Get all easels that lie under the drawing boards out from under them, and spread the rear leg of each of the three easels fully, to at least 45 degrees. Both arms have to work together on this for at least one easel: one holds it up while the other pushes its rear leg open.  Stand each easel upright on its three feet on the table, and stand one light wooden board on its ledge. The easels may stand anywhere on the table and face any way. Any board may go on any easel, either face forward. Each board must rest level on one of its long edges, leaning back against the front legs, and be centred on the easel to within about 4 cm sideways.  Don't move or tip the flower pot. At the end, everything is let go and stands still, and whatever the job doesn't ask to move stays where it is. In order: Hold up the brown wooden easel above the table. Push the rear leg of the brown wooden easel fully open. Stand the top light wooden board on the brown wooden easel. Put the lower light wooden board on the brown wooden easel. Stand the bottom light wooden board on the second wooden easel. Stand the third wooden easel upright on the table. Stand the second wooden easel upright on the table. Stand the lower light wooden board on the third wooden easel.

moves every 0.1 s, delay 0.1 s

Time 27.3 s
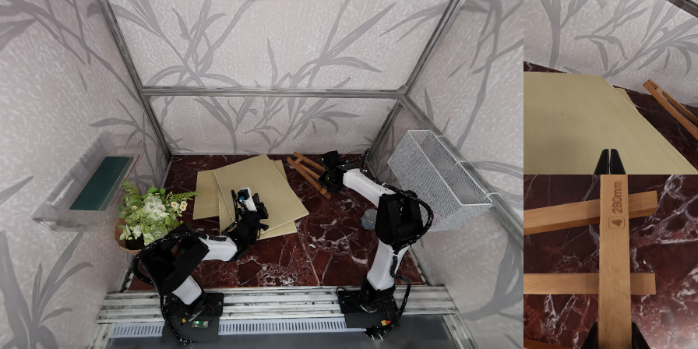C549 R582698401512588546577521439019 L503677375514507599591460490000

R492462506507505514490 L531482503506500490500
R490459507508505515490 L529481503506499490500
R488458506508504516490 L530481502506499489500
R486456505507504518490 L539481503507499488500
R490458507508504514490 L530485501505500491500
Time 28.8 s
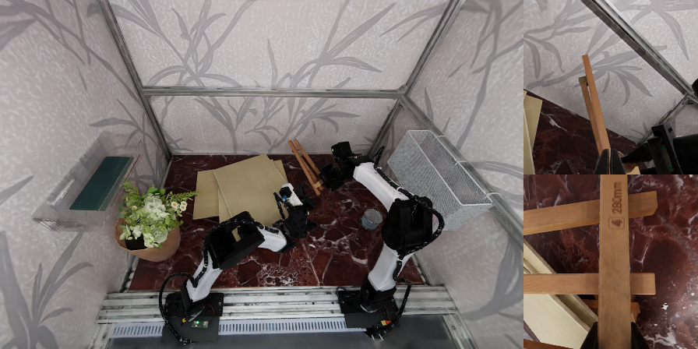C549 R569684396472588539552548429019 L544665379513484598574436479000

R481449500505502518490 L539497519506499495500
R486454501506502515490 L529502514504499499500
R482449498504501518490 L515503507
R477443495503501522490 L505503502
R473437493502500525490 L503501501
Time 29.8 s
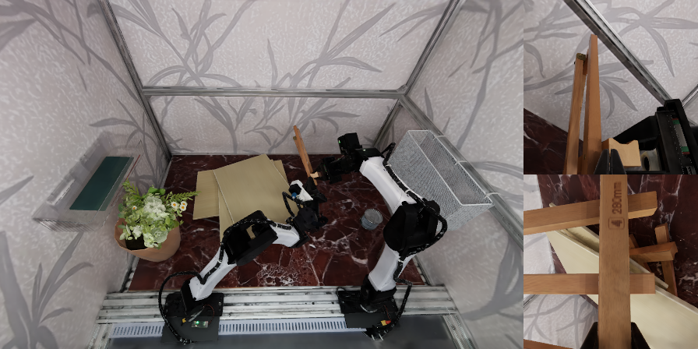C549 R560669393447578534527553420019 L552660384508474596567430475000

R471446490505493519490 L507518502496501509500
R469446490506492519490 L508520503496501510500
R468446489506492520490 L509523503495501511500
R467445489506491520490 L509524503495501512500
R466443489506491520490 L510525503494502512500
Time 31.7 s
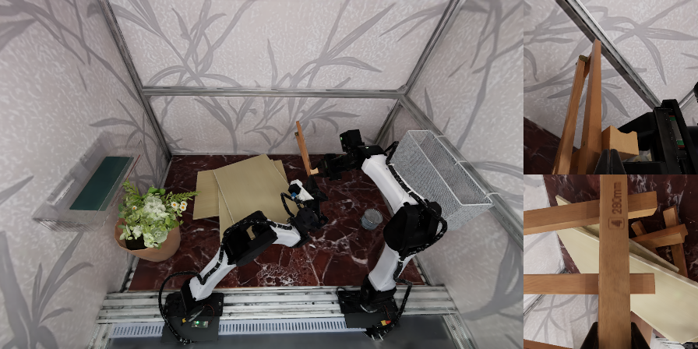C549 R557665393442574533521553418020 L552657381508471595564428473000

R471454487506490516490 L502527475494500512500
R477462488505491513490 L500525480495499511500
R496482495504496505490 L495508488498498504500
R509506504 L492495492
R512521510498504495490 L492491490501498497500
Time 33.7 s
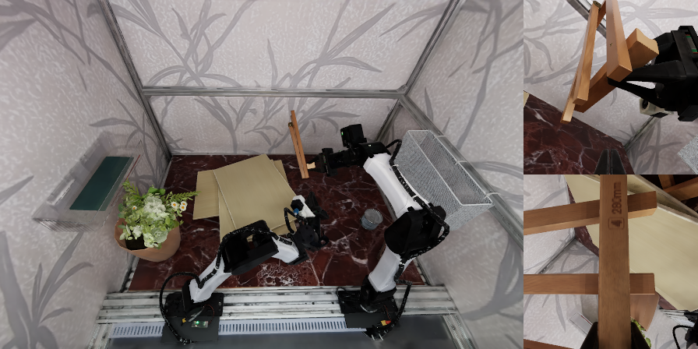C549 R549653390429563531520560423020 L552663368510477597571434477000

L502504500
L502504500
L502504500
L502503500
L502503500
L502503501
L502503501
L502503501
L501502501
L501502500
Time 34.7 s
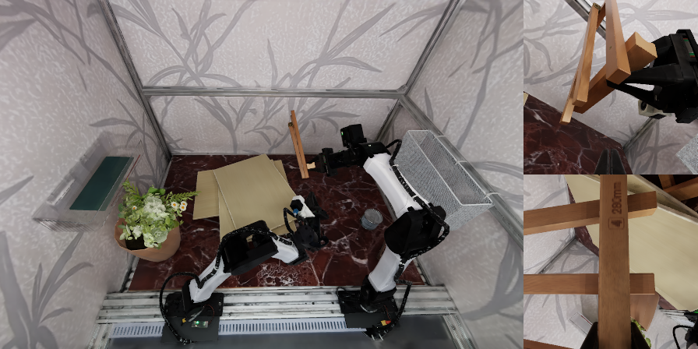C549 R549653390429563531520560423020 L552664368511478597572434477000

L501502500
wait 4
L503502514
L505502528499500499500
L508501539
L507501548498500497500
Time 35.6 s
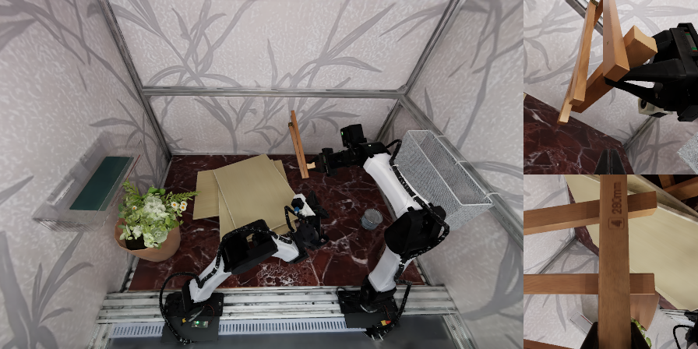C549 R549653389429563531520560422020 L553663373511478597572435477000

L506503543498501498500
L506505536498502498500
L503505529498502498500
L500503525
L494501522
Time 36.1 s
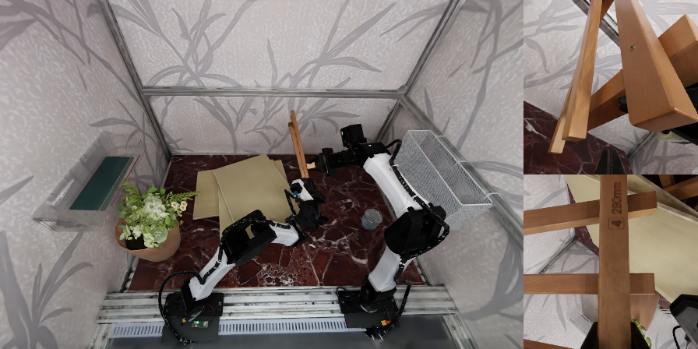C549 R549653389429563531520560422020 L553664386511480597572434478000

L489500521
L478498519499502498500
L468497518499503499500
L459494515498503500500
L456481515500503497500
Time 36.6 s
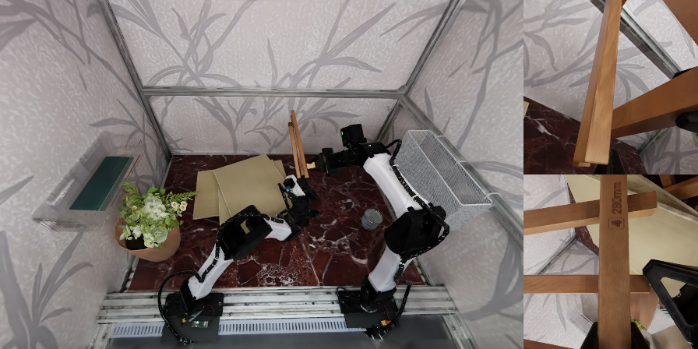C549 R549653390428563531519560423020 L545670393515485598575438479000

L456474513501503495500
L458475511501503494500
L458480511500504496500
L459483511500504497500
L458484511500504497500
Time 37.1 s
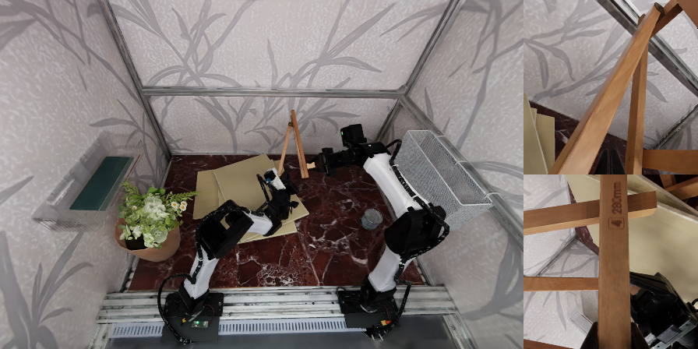C549 R549653390428563531519560423020 L526667399518489598575438479000

L459484511500504497500
L472485507501503496500
L476485506501503496500
L479486505501503497500
L477486504501502497500
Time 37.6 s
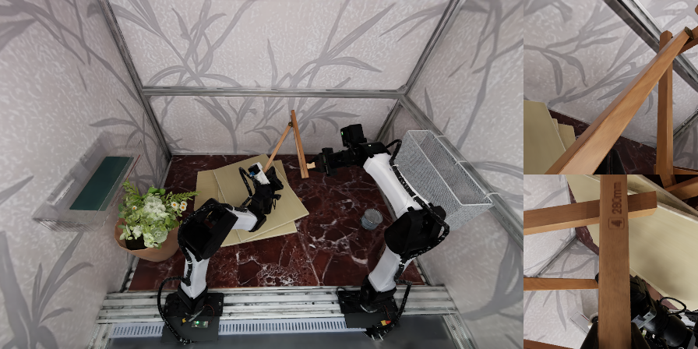C549 R549653390428563531519560423020 L516667401523492597575438477000

L477483505502500496500
L481482504502500496500
L484483502502500496500
L484484502502500496500
L486484502503499496500
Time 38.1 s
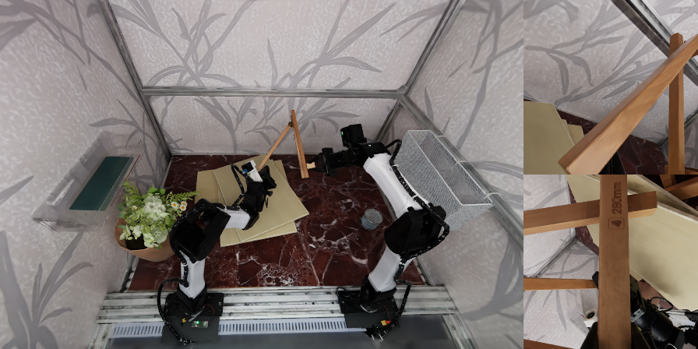C549 R549653390428563531519560423020 L510667403525494597575439477000

L486483502503499496500
L486483502503499496500
L484483502503499496500
L484482502503498496500
L487482501504498495500
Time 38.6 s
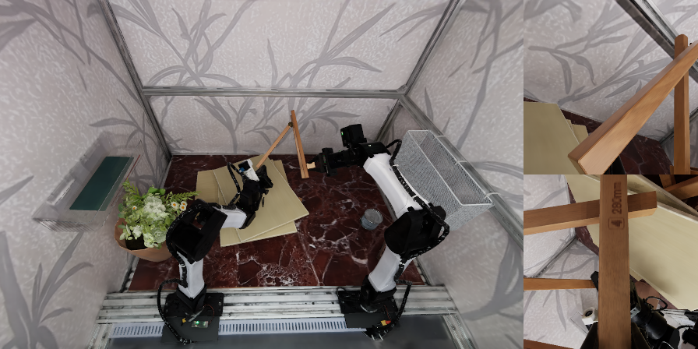C549 R549653389429563531519560422020 L507667404526496596576439477000

L490482501504498495500
L491482500504498495500
L491481500504498495500
L491481500504497495500
L491481500504497495500
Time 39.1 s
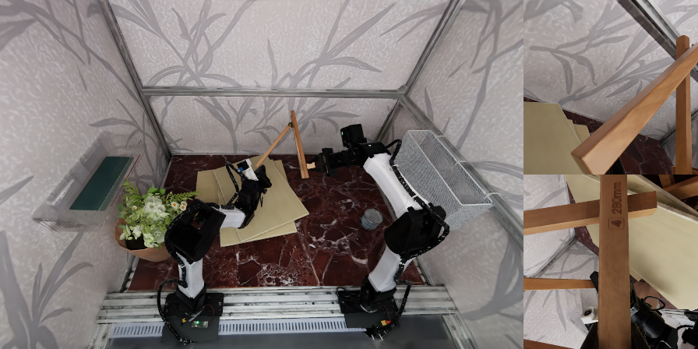C549 R549653389429563531520560422020 L507667404527495596575438476000

L492483501504497496500
L494488501503498497500
L496492501502498498500
L498495501
L499495500
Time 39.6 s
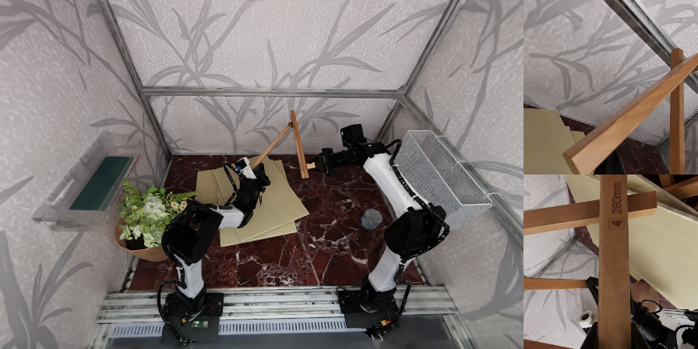C549 R549653389429563531520560422019 L505664404525493597574437476000

L499496500
L500497500
L500497500
L500497500
L500497500
L500497500
L500498500
L500498500
L500498500
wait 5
R513506506506500499490 L499503492
R525512513511500499490 L496508484499500501500
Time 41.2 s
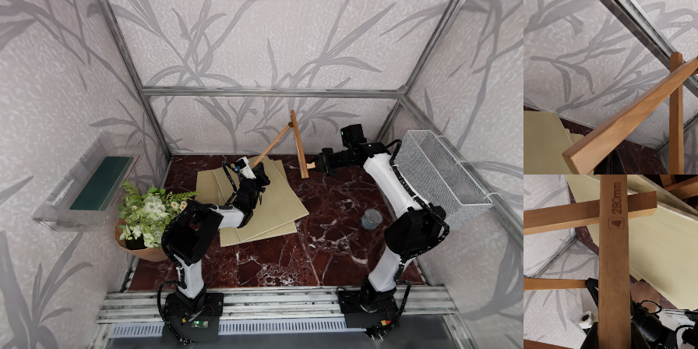C549 R549653390428562531520561423020 L505663404524492597574437476000

R535516517514500498490 L494512478498500502500
R540519524517500497490 L486509472494499505540
R538519527520499496490 L481504468491498508540
R529514526522497497490 L483505466488500511526
R526511525524495497490 L482508470484500515500
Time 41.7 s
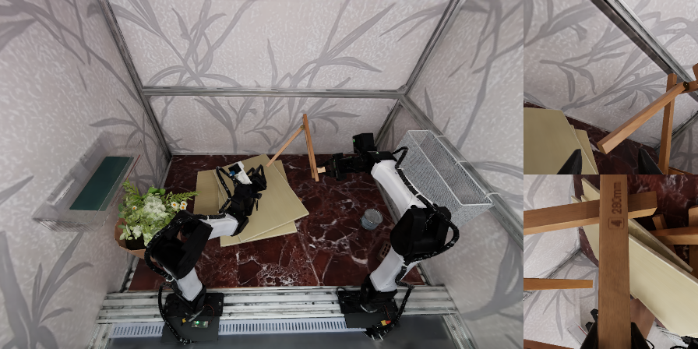C549 R566665396432561542521570432020 L497654391522491597574437478039

R526509525525495498490 L483517475479501519500
R525508524525495498490 L484526480476502521500
R526510522524495497490 L481527480475502522500
R525512521524494496490 L477522481475502522500
R524514520524494496490 L476516480476502520500
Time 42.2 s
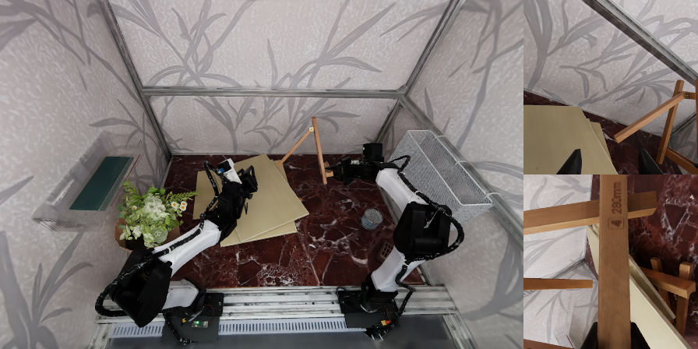C549 R576672402434554552525581447020 L489649383520507598582445488039

R523519518523494495490 L475513477478503519500
R522524517521494495490 L475516474478503518500
R521527517521494494490 L474519473477504518500
R519530516520494494490 L474518471477504517500
R517532514520494493490 L474516469478504516500
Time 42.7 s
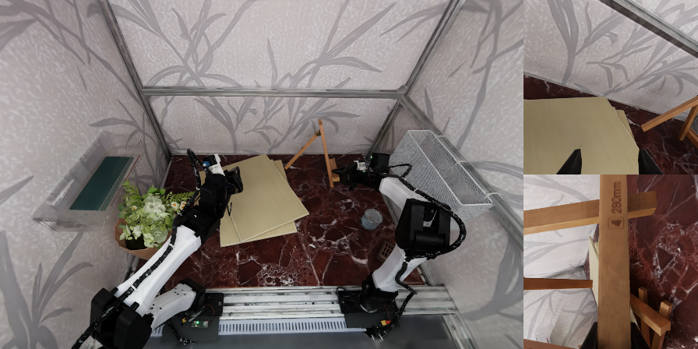C549 R587683406436547561534588468020 L475640373515525596590457497039

R516532513520493493490 L476515467478504515500
R508533513520492492490 L476516465479504515500
R501534512519491492490 L477515465479504514500
R495533511517490492490 L478517466479504513500
R494524509514491494490 L486519474482504510500
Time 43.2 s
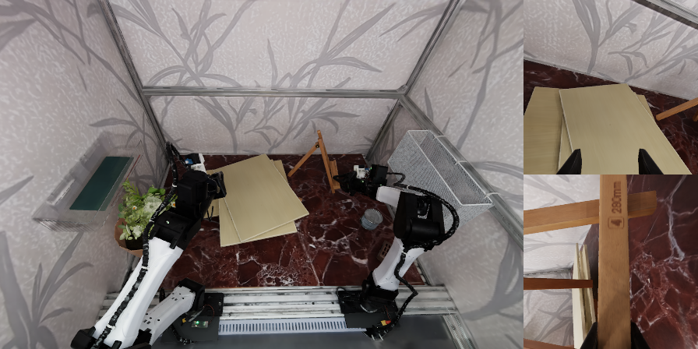C549 R590696408436543564543589484020 L464634362510536593594467503039

R495512507511494497490 L489520478483504509500
R496504504508495499490 L492520481483504508500
R496502503505496500490 L492515483485503507500
R496504502503497501490 L494512485487503506500
R496505501502497502490 L495514487488503505500
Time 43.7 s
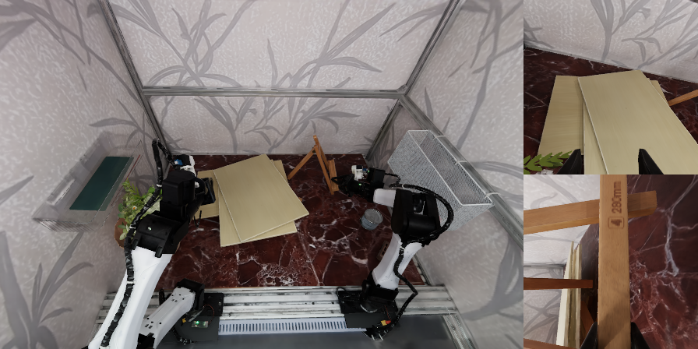C549 R591698410436540565547588492020 L459632355507545589596473505039

R496505501501497502490 L496516489488503504500
R496506500 L497515490489503504500
R497506500 L499513491490503503500
R499502500 L499511492490503503500
L499511492490503503500
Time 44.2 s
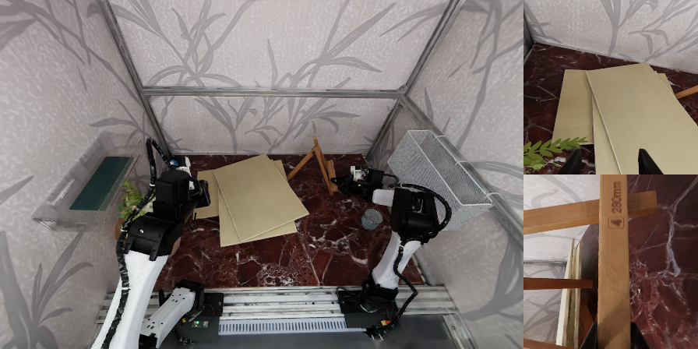C549 R590700410434539564546589494020 L456632351506549587597477507039

L500511494491503502500
L502513496492503502500
L503515498492503501500
L504515499492503501500
L504514499493503501500
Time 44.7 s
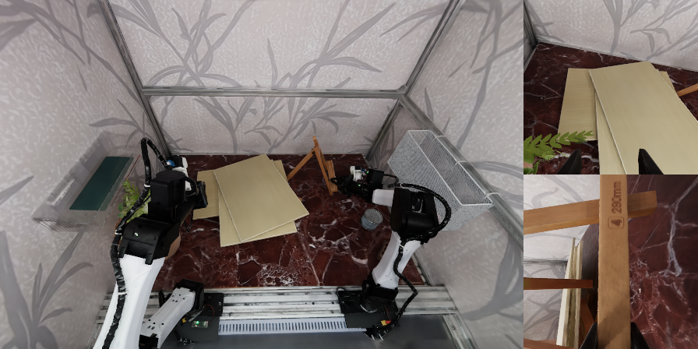C549 R590699410433539564546589494019 L455631349505550586597477507039

L504514499493503501500
L503512500494502501500
L502510501495502501500
L501506501
hold
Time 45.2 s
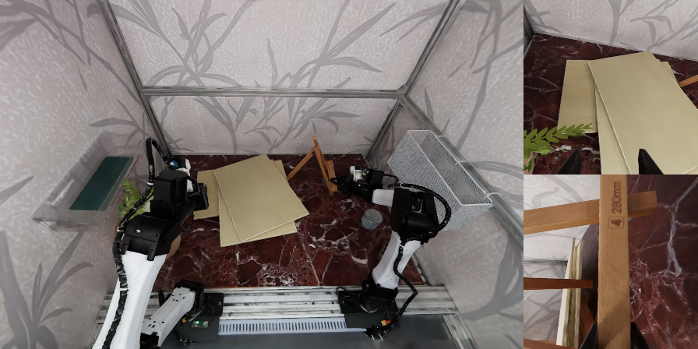C549 R590699410433539564546589494019 L456634349507556583598479506039

hold
hold
L500498500
hold
L500498500
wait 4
R504509502501500501490
R506516502
R507519503501499502490
R507519502
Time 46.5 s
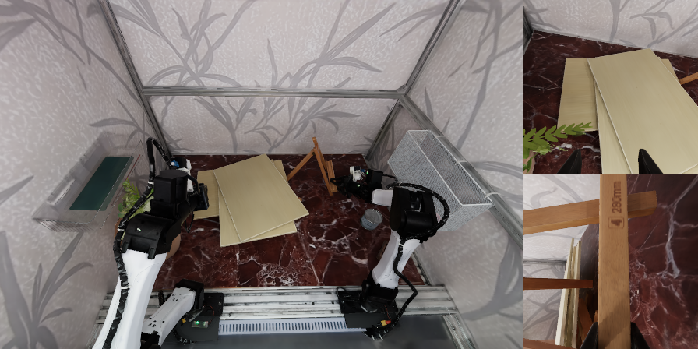C549 R590703410433539563545589494019 L456634349507556583598479506039

R508514502502499502490
R508509502503499502490
R506506502503499502490
R504506502503499502490
R504506502503499501490
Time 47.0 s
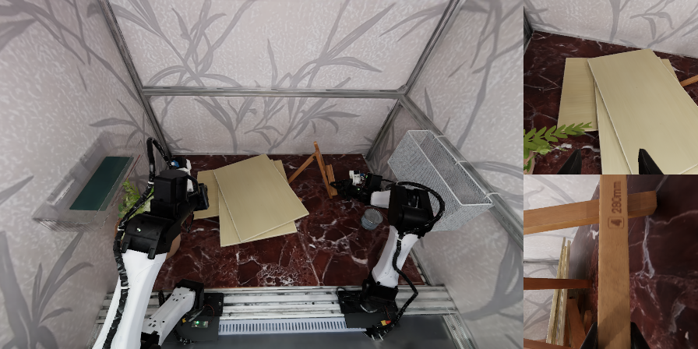C549 R592708411432538563544590494019 L456634349507556583598479506039

R504508501503499501490
R505509500
R505508500
R504507499
R504506499
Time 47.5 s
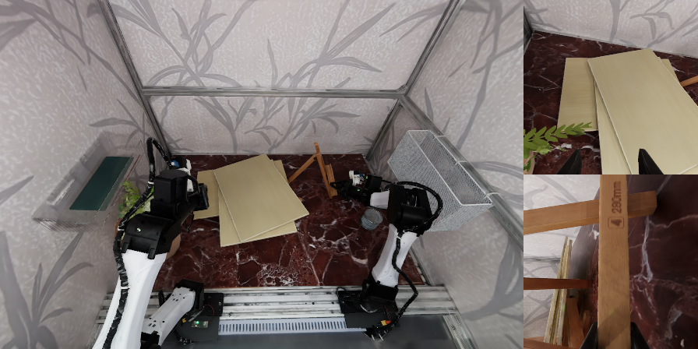C549 R592709411430535563543590497019 L456634349507556583598479506039

R504506499
R504506499
R504506499
R503506499
R503506499
R502505499
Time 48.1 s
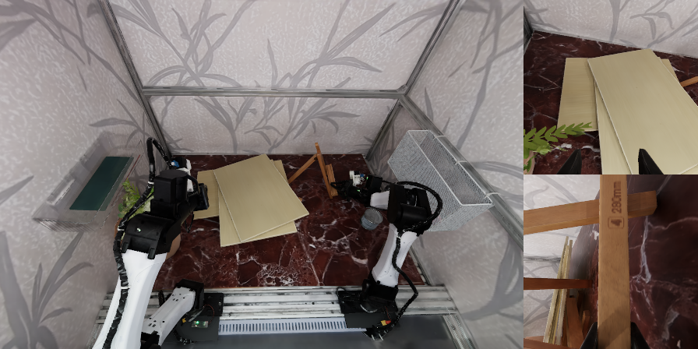C549 R592709411430534563542591498020 L456634349507556583598479506039

R501505499
R501505499
R501504499498501500527
R501503499498501500527
R501503499498501500523
R500503499
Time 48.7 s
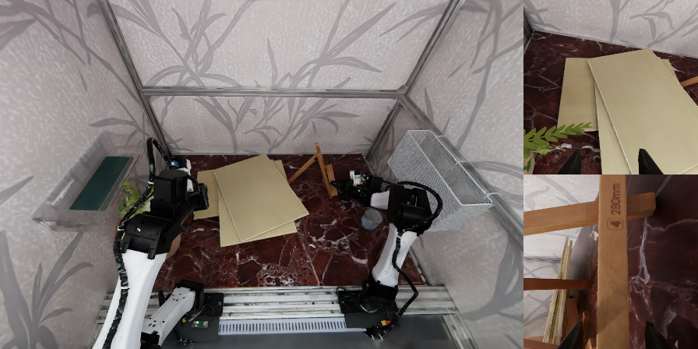C549 R593709411430534563542591498045 L456634349507556583598479506039

R505500493
R512497487
R514490478498501501505
R511482470498501502505
R500464458501500505500
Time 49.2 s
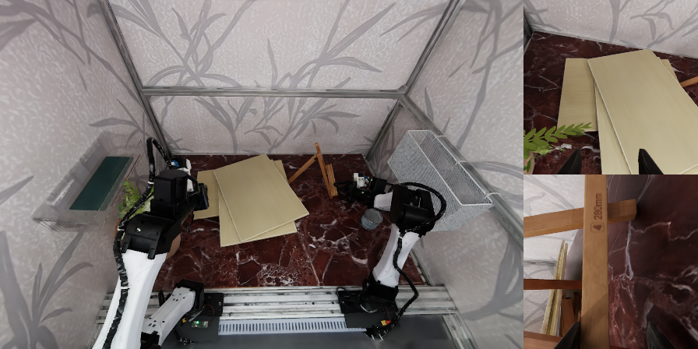C549 R599710407433536565543590494049 L456634349507556583598479505039

R493451452504501506500
R485452452504500507500
R481457458504500508500
R480465464503500508500
R473477464501499509500
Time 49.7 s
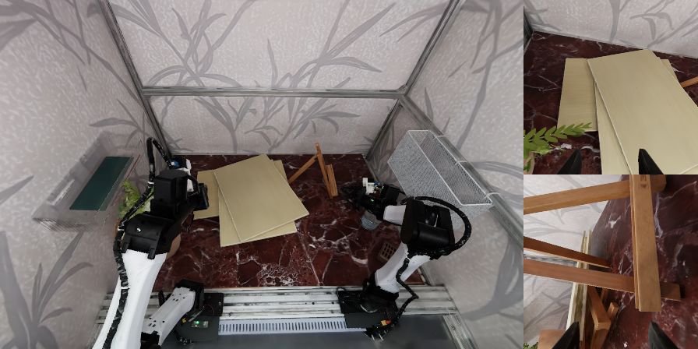C549 R596696390433529569538592498049 L456634349507556583598479505039

R468483466499498509500
R465486467499498509500
R460491470498497509500
R460495472498498509500
R462499475497499508500
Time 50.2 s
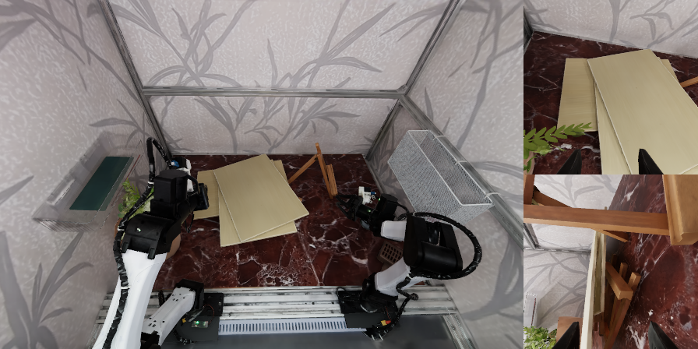C549 R582694375428524565528596496049 L456634349507556583598479505039

R464499475497499508500
R465495475498500509500
R468493476498500509500
R478491484499501507500
R483489488500502507500
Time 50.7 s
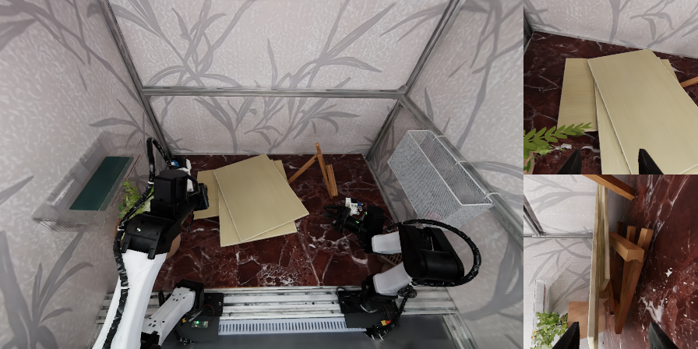C549 R569697365424522561520597491049 L456634349507556583598479505039

R485488489500502506500
R483491487499501506500
R486491488499501506500
R489492491499501505500
R491493492499501505500
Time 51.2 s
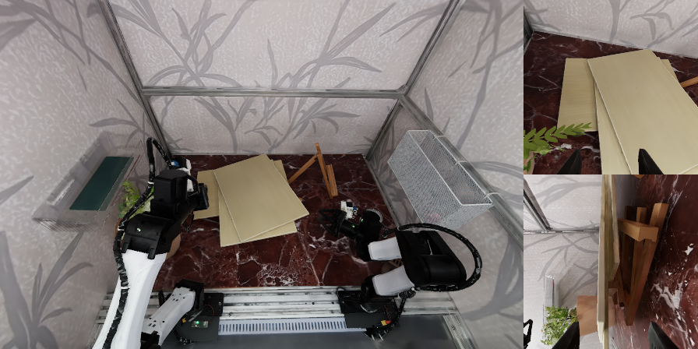C549 R564695361422518560515598490050 L456634349507556583598479505039

R491493493500501504500
R491494492500501504500
R491495492499501504500
R492495492499501504500
R495495495499501503500
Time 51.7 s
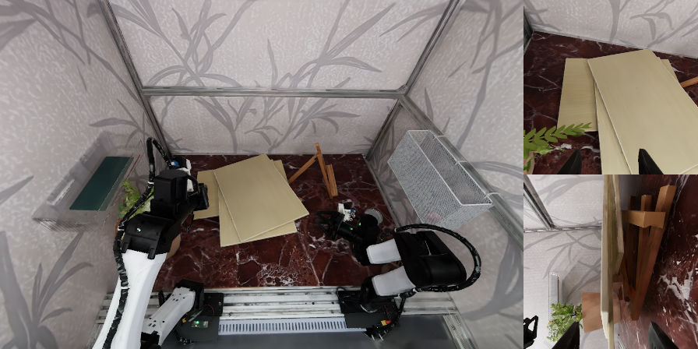C549 R561694359421516560512599489050 L456634349507556583598479505039

R497495496
R498496497
R498496497
R498497497
R498497497
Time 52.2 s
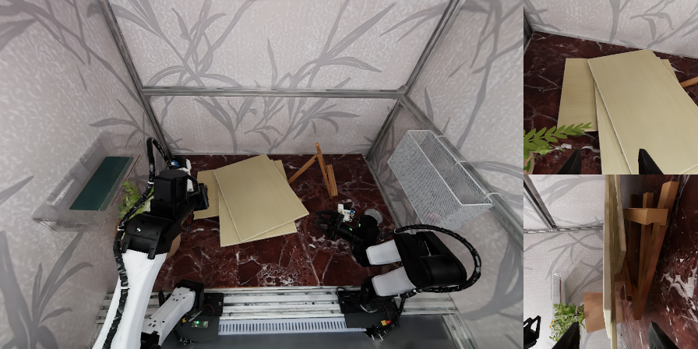C549 R560694358422515560510599489050 L456634349507556583598479505039

R498498497
R499499498
hold
hold
hold
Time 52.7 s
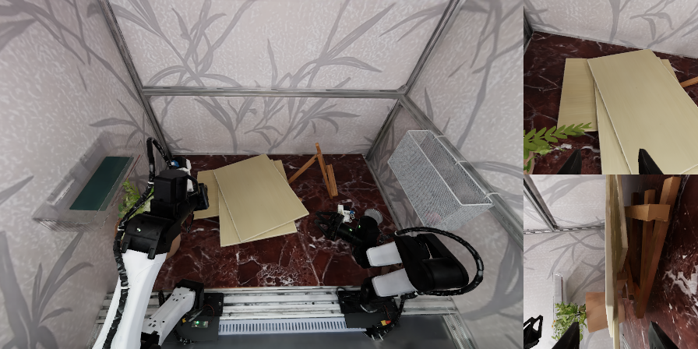C549 R560693358422515561510599488050 L456634349507556583598479505039

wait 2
R491500506
R483499512502500500500
R475500520
R475498528503502500500
R484494526504503500500
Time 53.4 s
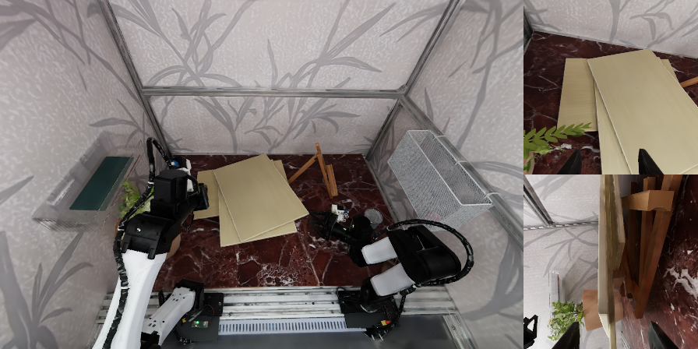C549 R552695360420516558511599487050 L456634349507556583598479505039

R487494524504504501500
R488497522503503501500
R485500520
R487499519
R491497515
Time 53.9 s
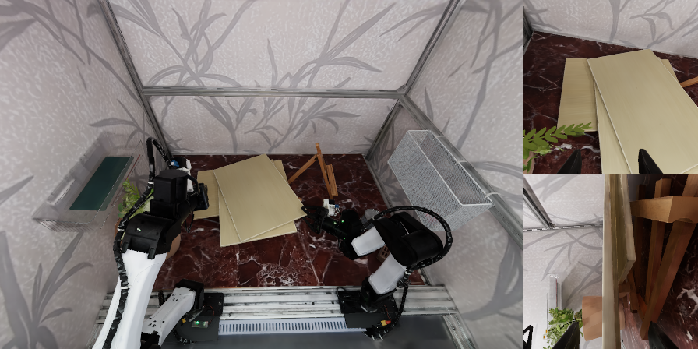C549 R546695366421515559511599489050 L456634349507556583598479505039

R493498513
R493499512
R493500512
R492500512
R493500512
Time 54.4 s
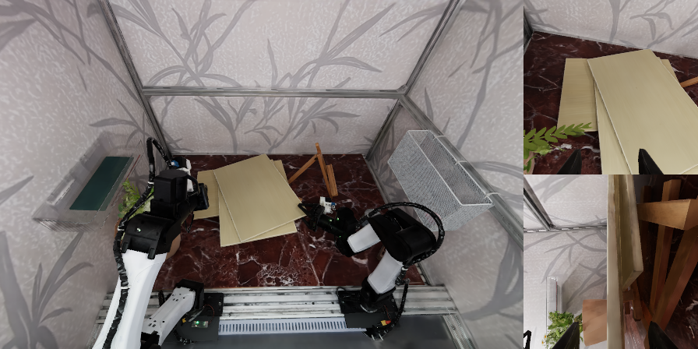C549 R544695369421514560510599490050 L456634349507556583598479505039

R493500511
R495500510
R497500508
R499500506
R499500506
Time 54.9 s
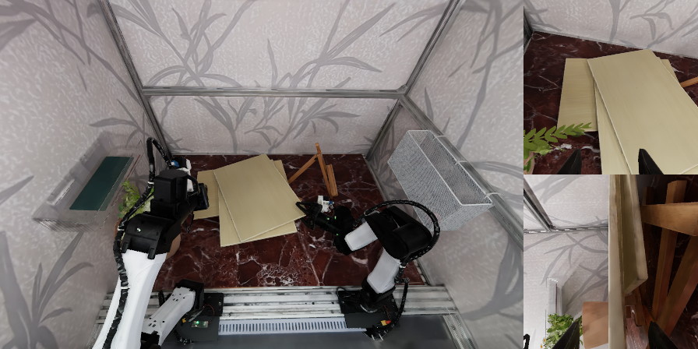C549 R542695370421514560510599490050 L456634349507556583598479505039

R499500506
R499500505
R500500503
hold
R500500501500501500460
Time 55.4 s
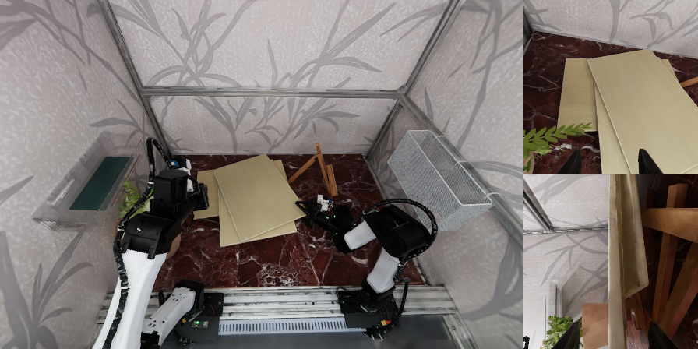C549 R542695371421514560510599491041 L456634349507556583598479505039

R500500500500501500460
R500500500500500500469
R500500499500500500490
R499500499500500500493
R499500499500500500493
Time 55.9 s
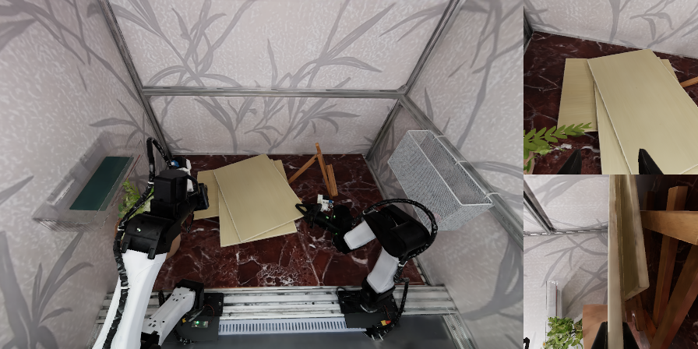C549 R542695372422514561510599491008 L456634349507556583598479505039

R499500499500500500493
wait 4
R499491500501499501493
R498481501503498502493
R498471501505498502493
R497462502506498503493
R496448502508498502493
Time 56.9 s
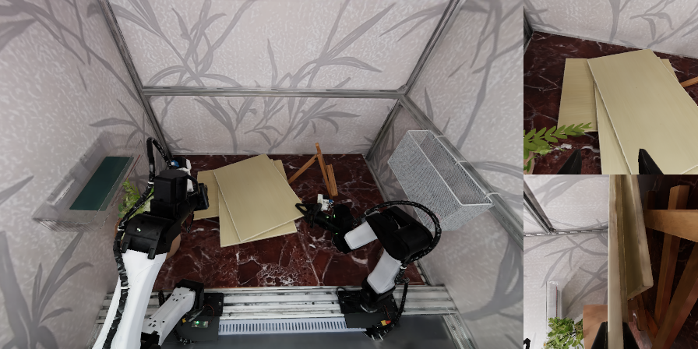C549 R542693371422515561511599489008 L456634349507556583598479505039

R494435503511499501493
R490423505518501498493
R486415507525502494493
R485415508529504491493
R487418507530506489493
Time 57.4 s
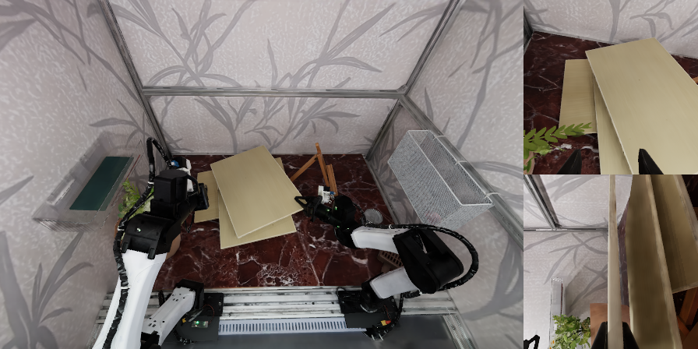C549 R537674372423515562519598501008 L456634349507556583598479505039

R492421505530508487493
R495421504530510486493
R500419502531511486493
R503415500531511486493
R506427500526509492493
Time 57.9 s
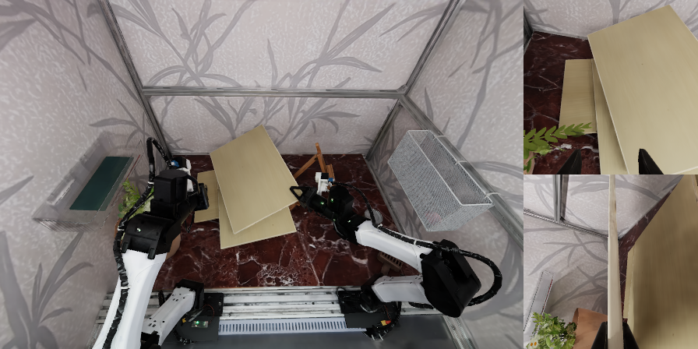C549 R533661371430518569541589519008 L456634349507556583598479505039

R508425498526509492493
R509422496527509491493
R508428496524507494493
R511420492526507494493
R512427494523506500493
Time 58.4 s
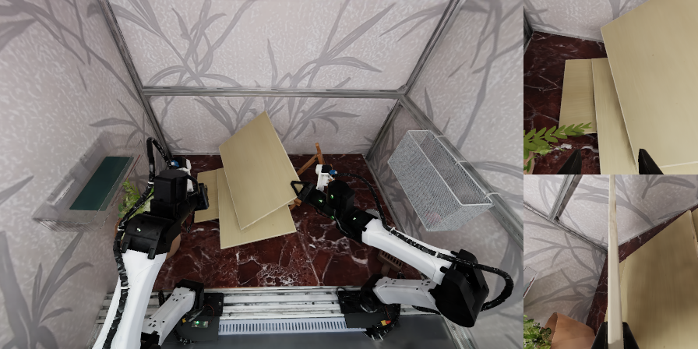C549 R533651369438521576560574529008 L456634349507556583598479505039

R514421491524508497493
R512427494521506501493
R516420489523507497493
R515426491521506501493
R520420486523507498493
